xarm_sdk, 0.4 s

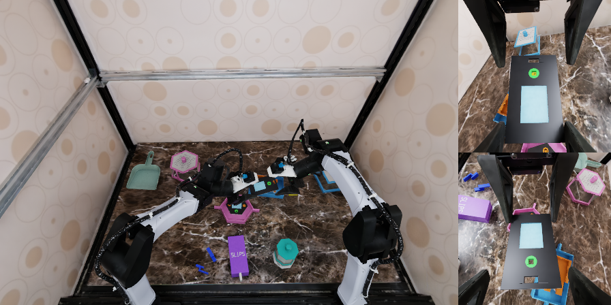R 374 -112 222, 2 70 -71, 95 21 23, 85. L 363 -27 197, 31 -85 -43, -94 -20 -27, 59. Camera -109 38 907, 67 2 -74, 2 -100 -1
right.set_servo_cartesian([373.8, -112.4, 222.4, 162.0, -41.7, 114.8])
right.set_gripper_position(765)
left.set_servo_cartesian([363.1, -26.7, 196.7, -148.0, -59.4, -106.0])
left.set_gripper_position(536)

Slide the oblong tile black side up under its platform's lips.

right.set_servo_cartesian([375.2, -107.7, 218.4, 161.1, -39.6, 114.3])
right.set_gripper_position(776)
left.set_servo_cartesian([362.9, -26.8, 196.8, -148.1, -59.5, -106.0])
left.set_gripper_position(160)
